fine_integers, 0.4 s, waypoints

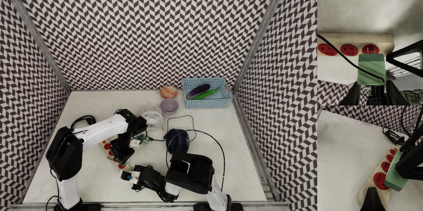R 163 109 44, 40 86 -31, 89 -28 36, 0. L 200 134 105, -28 29 -91, -73 -69 0, 40. Camera -115 -55 875, 64 1 -77, 0 -100 -1
16275,10874,4379,-16205,-15506,-15193,0,20050,13399,10492,-26867,11582,5678,3976

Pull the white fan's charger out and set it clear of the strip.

15887,10431,3334,-16400,-15868,-14833,0,20261,13206,9822,-26528,11594,6171,3740
